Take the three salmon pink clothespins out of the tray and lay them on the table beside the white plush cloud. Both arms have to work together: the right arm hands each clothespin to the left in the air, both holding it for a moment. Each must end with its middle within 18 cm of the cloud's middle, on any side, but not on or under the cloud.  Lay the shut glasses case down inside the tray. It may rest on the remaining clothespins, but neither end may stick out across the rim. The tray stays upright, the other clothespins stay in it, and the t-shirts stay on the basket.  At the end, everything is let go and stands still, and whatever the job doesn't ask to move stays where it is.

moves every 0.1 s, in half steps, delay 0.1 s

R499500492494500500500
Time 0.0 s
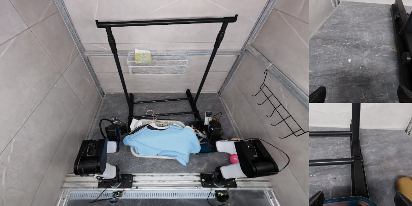C550 R588696376503535593600496499091 L427706370477548584597503525091

R499500484488498501500
R498498470478498500493
R499492462472498502493
R496496454466496501491
R496504450460496503495
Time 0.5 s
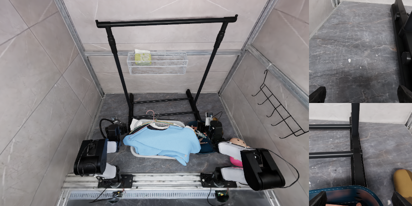C550 R588694371503545589600495499083 L427706370477548584597503525091

R495514439452496502492
R495520433446496502494
R496516425444496504490
R496516419442496503493
R495514415442496503490
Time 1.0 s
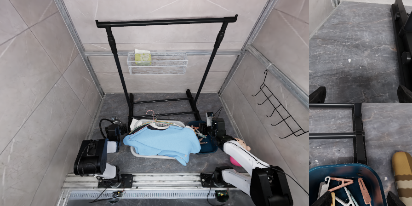C550 R588694361501567574600495503069 L427706370477548584597503525091

R494514419446496504493
R496512427452496504500
R496508446466498503500
R497502456472498504493
R497500464478500502493
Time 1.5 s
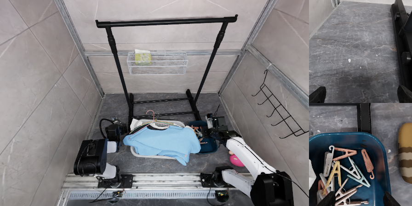C550 R587695351499584555600497506059 L427706370477548584597503525091

R497494468480500502500
R496494472482500503500
R498494474482500503500
R496494474482500503500
R496494476484498503500
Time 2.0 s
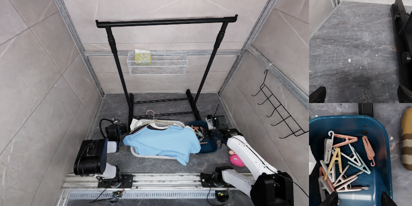C550 R587695346499589546600498507056 L427706370477548584597503525091

R495494482488498503500
R497494488492500503500
R496494494494500504500
R496492498
R496490500
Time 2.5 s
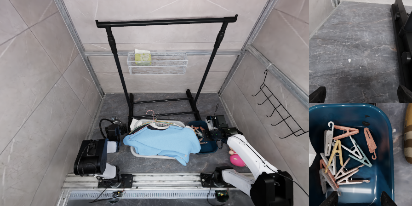C550 R587696344498591541600498508056 L427706370477548584597503525091

R498490500
R498490500
R498496498
hold
hold
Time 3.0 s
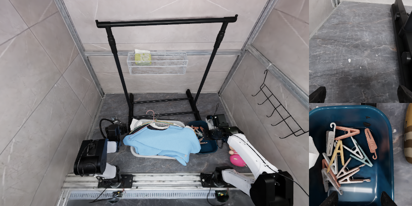C550 R587695344497591541600500507056 L427706370477548584597503525091

hold
hold
hold
R501504512501494492477
R500510524499490486477
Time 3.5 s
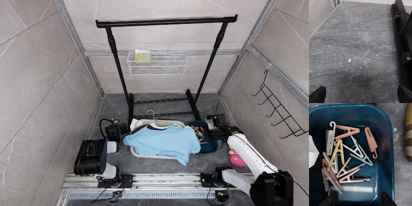C550 R587695344497592540600500507045 L427706370477548584597503525091

R501516542498484476488
R502518556500476468500
R505516567503472462500
R509516571505472460500
R509514571505472460500
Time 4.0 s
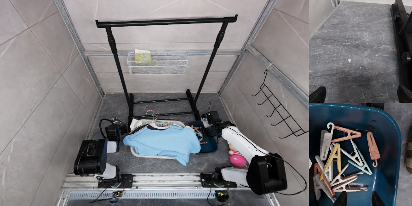C550 R586700350504594534598489518034 L427706370477548584597503525091

R509512565507474462500
R508508553507476466500
R511508543506480472500
R511508535506484476500
R510508531506488478500
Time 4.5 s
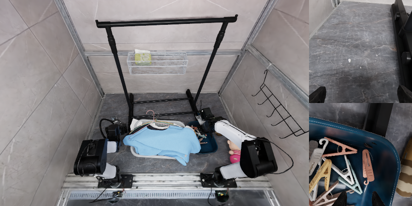C550 R586704359516592535590472532034 L427706369477548584597503525091

R508508527504488480500
R506508525503488482500
R508508525503490484500
R508510523503490484500
R507506519505492486500
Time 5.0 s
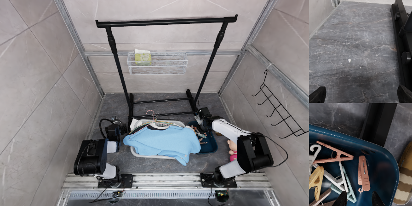C550 R587706362520591536587466537034 L427706369477548584597503525091

R505502514505494488500
R503498512505496490500
R503500508503496492500
R504500506503496492500
R504500506503496492500
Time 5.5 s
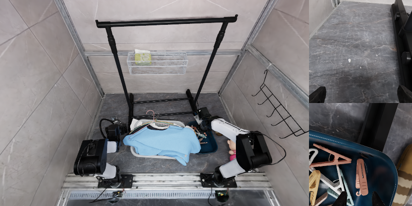C550 R587706363522590537585464538034 L427706369477548584597503525091

R504500506502498494500
R502502502
hold
hold
hold
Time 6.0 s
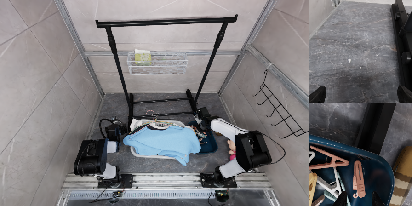C550 R588706364524589539584461538034 L427706369477548584597503525091

hold
hold
R500502498
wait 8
R508522507494502504489
R515544513490504505489
R515554519490502505493
R512546527498502506500
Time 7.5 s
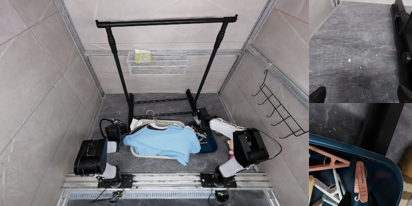C550 R590713364525592532584464540023 L427706369477548584597503525091

R504528530506500506500 L500484498500502498495
R502520530508498507500 L500470498498504494495
R501514518506498504500 L502440496499506490488
R501508510 L502418500499508486491
R500504506 L502404500497510484485
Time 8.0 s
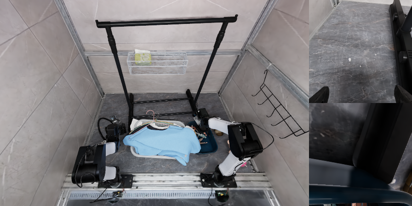C550 R590717368523591534584464540022 L427699369479548585597500523078

R500504502 L504412496493512481489
R500504498 L509448489489512483494
R500506498 L511454485485512481487
R500504496 L513448485486514479487
R500502498 L509430489491512481493
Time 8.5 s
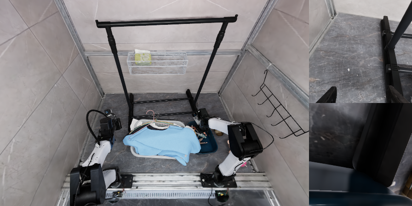C550 R590718368523591534585464540022 L427685368488553584598493518056

R500502500500500502478 L508440495497510486500
R500500500500500502478 L511470493497506490500
R500500500500502500488 L510496495495504492500
R502500500500502500488 L506494496498502494500
R502500500500502500488 L504486502
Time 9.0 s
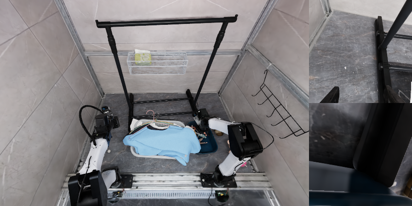C550 R590718368522591534585465540012 L428679367494555583598488515056

R498472496 L502482504
R497444492 L500482504
R491418485497502510490 L500482504
R485398485501502516490 L498482504
R483400487500502520490 L498488504
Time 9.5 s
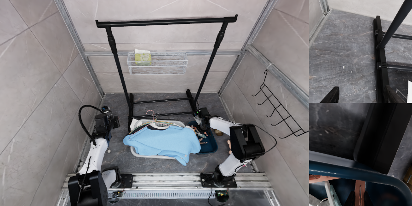C550 R590710367519592533586467540012 L428678367495555584598486515056

R485424481497502518490 L498494502
R486444475493502517490
R486454475492502519490
R486452479497502518490
R485450487501504518490
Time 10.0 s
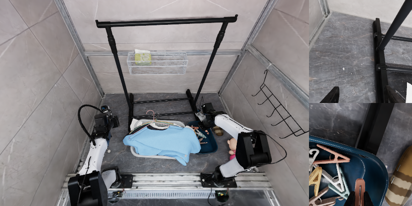C550 R588702364511595530589477540012 L428677367495554584598486515056

R485452491501502516490
R487456493501502514490
R489456493501502512490
R489456493503502512490
R490456495503502512490
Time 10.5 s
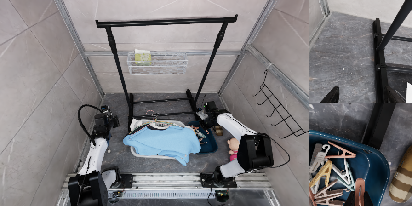C550 R587698362504596528590484540012 L428677367495554584598486515056

R492462497505502508490
R492468499506502506490
R492472499506502504490
R494474500
R494474500
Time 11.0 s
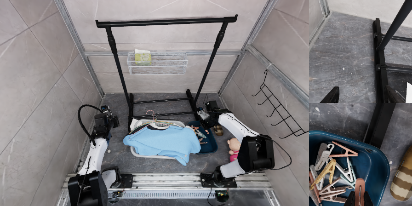C550 R586696362501596528591487539012 L428677367495554584598486515056

R496476502
R496482504
R498492502
hold
hold
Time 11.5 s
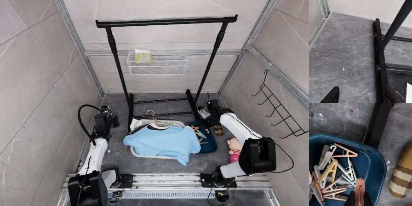C550 R586693362501595531592487538012 L428677367495554584598486515056

hold
hold
R488488505506504506490 L514496499502502494479
R475476508511508513490 L528490498505506486479
R455456513518514525490 L550480496510512475488
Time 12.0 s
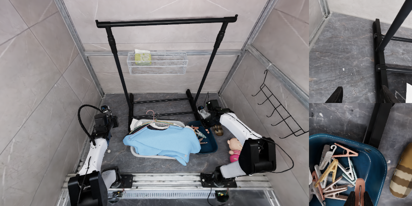C550 R586692362499595531593489536012 L428676367495553585598485515036

R438442517523516534490 L571476493515516463500
R428434522527518542490 L585476491513520457500
R424432526528520546490 L589478489512522453500
R422434526526520550490 L589476487510524453500
R420434524524518554490 L589478485508526452500
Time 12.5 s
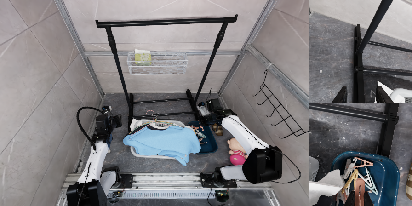C550 R574681363483588545597506525012 L441671366514543589593462503035

R418438520522516556490 L590478481506528452500
R418442518520514558490 L590478479506528452500
R417448512516512557490 L588478475502530452500
R417454508511508559490 L588476473500530452500
R417456506509506559490 L587476471498532454500
